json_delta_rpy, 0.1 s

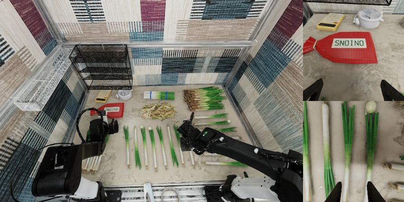R 224 -140 81, 32 4 -95, 7 -100 -2, 40. L 390 315 66, 86 1 -51, 1 -100 0, 94. Camera -45 51 798, 63 -1 -78, -4 -100 -1

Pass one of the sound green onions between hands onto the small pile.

{"right": {"position": {"x": -1.7, "y": 2.1, "z": -0.3}, "rotation": {"roll": 0.0, "pitch": 0.8, "yaw": -0.1}, "grip": 0.38}}
